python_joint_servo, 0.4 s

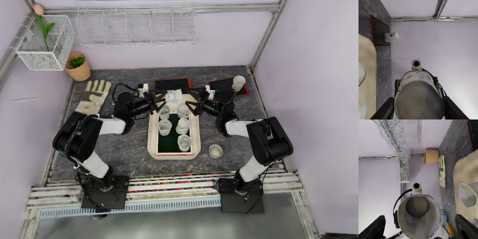R joints 21 94 37 55 -39 92, 358 -55 210, 51 86 -3, -6 0 -100, 91. L joints -22 92 34 58 37 -89, 350 54 215, 50 -86 -1, 0 -1 100, 56. Camera -171 -7 916, 50 -1 -87, 2 -100 2
right.servo_j([0.368, 1.634, 0.640, 0.958, -0.685, 1.600])
right.gripper.move(0.091)
left.servo_j([-0.380, 1.607, 0.592, 1.010, 0.654, -1.548])
left.gripper.move(0.056)

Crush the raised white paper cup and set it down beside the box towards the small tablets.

right.servo_j([0.410, 1.631, 0.641, 0.951, -0.647, 1.601])
right.gripper.move(0.092)
left.servo_j([-0.420, 1.606, 0.588, 1.014, 0.615, -1.548])
left.gripper.move(0.046)
